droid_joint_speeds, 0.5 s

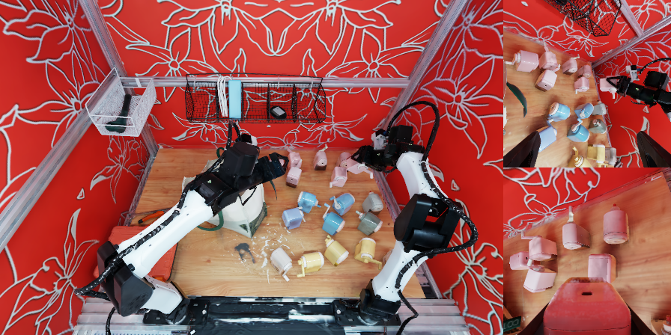R joints -15 111 102 -47 -23 8, 495 -365 204, 61 25 -75, -12 -91 -41, 55. L joints -40 82 83 -24 1 -51, 331 0 351, 67 -62 -40, -19 -67 72, 91. Camera -135 67 880, 65 0 -76, 0 -100 0

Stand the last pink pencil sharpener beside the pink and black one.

[-0.05, 0.47, 0.47, -0.10, 0.26, -0.39, 0.83, 0.15, 0.02, 0.30, -0.62, 0.02, 0.42, 0.00]
